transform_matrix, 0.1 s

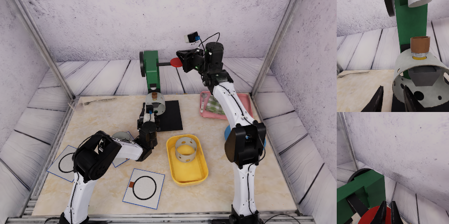R 596 -104 412, 75 66 -5, 66 -75 0, 6. L 492 61 160, 99 16 2, 16 -97 -16, 28. Camera -133 -49 875, 65 0 -76, -2 -100 -2
right matrix: 0.038 0.662 0.749 0.596 0.028 -0.750 0.661 -0.104 0.999 -0.004 -0.047 0.412; gripper: 0.006
left matrix: 0.005 0.157 0.988 0.492 -0.164 -0.974 0.156 0.061 0.986 -0.163 0.021 0.160; gripper: 0.028

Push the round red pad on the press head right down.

right matrix: -0.009 0.825 0.565 0.581 0.036 -0.564 0.825 -0.098 0.999 0.027 -0.025 0.388; gripper: 0.005
left matrix: 0.022 0.157 0.987 0.494 -0.179 -0.971 0.159 0.062 0.984 -0.181 0.007 0.151
